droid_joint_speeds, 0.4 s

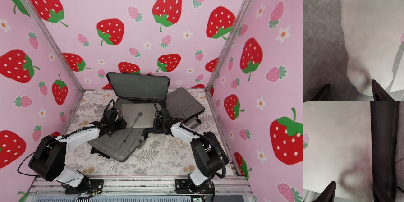R joints 28 93 53 -13 -1 33, 360 -119 69, 52 29 -80, 0 -94 -35, 60. L joints -26 92 52 -15 -1 -34, 355 135 71, 53 -24 -81, 5 -95 32, 60. Camera -92 -88 879, 63 1 -78, 0 -100 -2

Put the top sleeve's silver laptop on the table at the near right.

[0.05, -0.10, -0.11, 0.03, 0.04, 0.04, 0.35, -0.04, -0.10, -0.11, 0.01, -0.02, -0.04, 0.35]
